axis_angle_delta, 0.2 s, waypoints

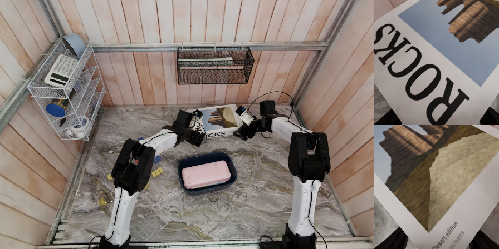R 528 -213 60, 43 53 -73, 77 -64 -1, 72. L 507 9 61, 55 -43 -72, -62 -78 -1, 87. Camera -118 60 886, 64 -1 -77, -3 -100 -1

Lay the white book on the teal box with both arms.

right position: -0.4 1.7 3.4; rotation: 0.55 -0.51 0.66 4.8; gripper: 7.1
left position: -0.8 -2.0 3.1; rotation: -0.59 -0.47 -0.66 4.6; gripper: 8.6
